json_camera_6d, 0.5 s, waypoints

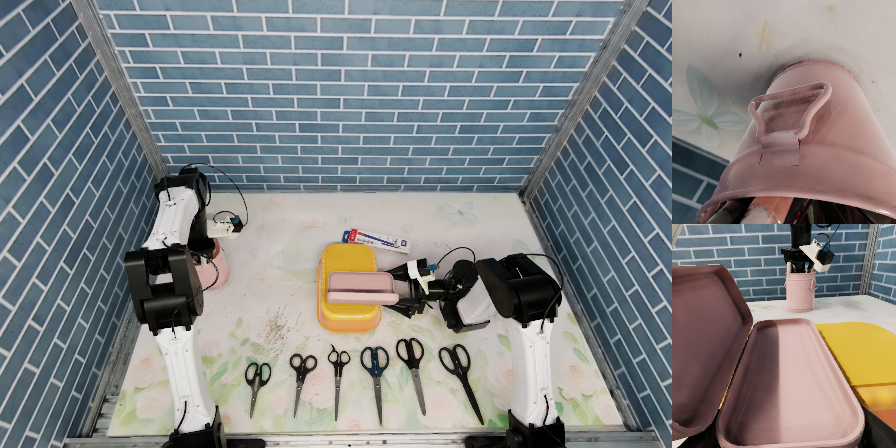R 127 162 935, -100 -3 3, 4 -75 65, 74. L -353 77 955, -21 61 76, 50 74 -46, 27. Camera 887, 2 -64 -77
{"right": {"position": [0.127, 0.162, 0.935], "rotation": [-0.002, -0.655, -0.755, 0.043, -0.755, 0.655], "gripper": 0.074}, "left": {"position": [-0.353, 0.077, 0.955], "rotation": [0.841, -0.281, 0.462, 0.497, 0.738, -0.457], "gripper": 0.027}}

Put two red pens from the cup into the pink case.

{"right": {"position": [0.127, 0.162, 0.935], "rotation": [-0.002, -0.655, -0.756, 0.044, -0.755, 0.654], "gripper": 0.070}, "left": {"position": [-0.355, 0.079, 0.957], "rotation": [0.840, -0.284, 0.463, 0.501, 0.733, -0.460], "gripper": 0.013}}
